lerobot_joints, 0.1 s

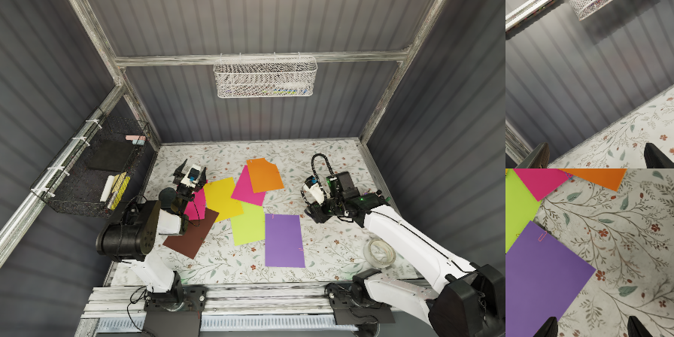R joints 17 68 46 -38 -10 -13, 266 -183 133, 41 34 -85, 57 -82 -4, 55. L joints 0 102 26 84 14 30, 429 266 200, 96 -24 14, -13 -84 -52, 75. Camera -79 23 821, 62 2 -79, -1 -100 -3
{"right_j1.pos": 17.3, "right_j2.pos": 67.6, "right_j3.pos": 45.8, "right_j4.pos": -37.6, "right_j5.pos": -10.3, "right_j6.pos": -12.8, "right_grip.pos": 59, "left_j1.pos": 0.4, "left_j2.pos": 101.5, "left_j3.pos": 26.1, "left_j4.pos": 84.2, "left_j5.pos": 13.6, "left_j6.pos": 29.6, "left_grip.pos": 80}

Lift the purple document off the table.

{"right_j1.pos": 20.6, "right_j2.pos": 70.0, "right_j3.pos": 44.8, "right_j4.pos": -42.4, "right_j5.pos": -11.1, "right_j6.pos": -24.7, "right_grip.pos": 47, "left_j1.pos": 1.0, "left_j2.pos": 100.9, "left_j3.pos": 26.9, "left_j4.pos": 77.8, "left_j5.pos": 18.9, "left_j6.pos": 44.6, "left_grip.pos": 72}
